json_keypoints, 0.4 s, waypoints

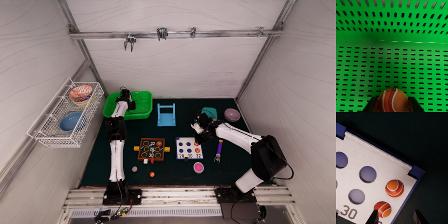R 300 -143 90, 24 13 -96, 48 -88 0, 41. L 645 364 34, 56 6 -82, 11 -99 0, 33. Camera -129 57 874, 65 0 -76, -1 -100 -1
{"right": {"points": [270.7, -158.5, 205.3, 285.0, -115.9, 89.9, 314.2, -169.9, 89.9]}, "left": {"points": [577.2, 356.7, 132.9, 647.7, 338.0, 33.9, 641.9, 391.0, 34.1]}}

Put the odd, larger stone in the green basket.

{"right": {"points": [270.1, -159.9, 205.1, 285.3, -116.2, 90.2, 314.5, -170.2, 89.9]}, "left": {"points": [579.1, 359.5, 130.6, 650.8, 342.0, 32.9, 646.2, 390.2, 32.8]}}
